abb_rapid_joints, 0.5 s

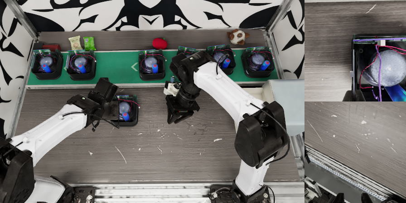R joints 30 110 94 -85 -29 11, 239 -76 145, -40 34 -85, 17 -89 -43, 17. L joints -29 90 56 -36 -10 -26, 307 164 75, 36 -1 -93, -3 -100 0, 1. Camera -17 -20 881, 41 2 -91, -1 -100 -2
T_ROB_R: MoveAbsJ [29.8,110.3,93.8,-84.9,-29.2,11.5], vmax, fine, tool0;
T_ROB_R: g_MoveTo 17.0;
T_ROB_L: MoveAbsJ [-29.4,89.9,55.7,-36.2,-9.8,-26.2], vmax, fine, tool0;
T_ROB_L: g_MoveTo 0.9;

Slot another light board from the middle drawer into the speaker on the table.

T_ROB_R: g_MoveTo 17.2;
T_ROB_L: MoveAbsJ [-30.7,86.8,49.2,-28.5,-12.3,-26.5], vmax, fine, tool0;
T_ROB_L: g_MoveTo 0.0;
